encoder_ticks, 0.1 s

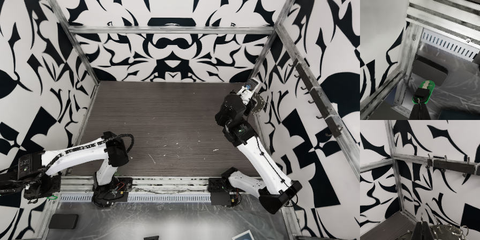R joints 31 56 68 -9 77 0, 267 -331 450, 69 -72 1, -72 -69 -4, 1. L joints 115 57 69 -79 -1 98, -76 482 219, -14 32 -94, 27 -90 -35, 2. Camera -189 -33 964, 53 -2 -85, 0 -100 2
2400,2685,2821,1941,2927,2049,1,3359,2702,2829,1149,2042,3158,2

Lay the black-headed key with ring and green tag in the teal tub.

2316,2717,2874,1908,2938,2041,0,3465,2751,2870,1155,2048,3177,0
